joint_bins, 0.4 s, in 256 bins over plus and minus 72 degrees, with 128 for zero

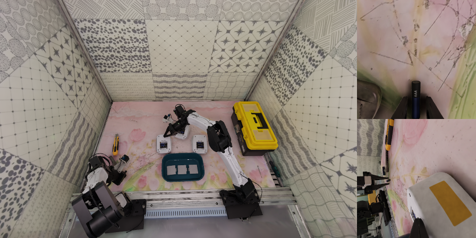R joints 30 146 122 -50 -55 7, 391 87 64, -28 79 -55, 36 -44 -82, 0. L joints 33 69 24 -38 18 66, 172 350 14, 28 -21 -94, -57 -82 2, 25. Camera -110 63 902, 60 -7 -80, -9 -100 2

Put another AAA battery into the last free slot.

128 128 128 128 128 128 0 128 125 130 127 128 129 0
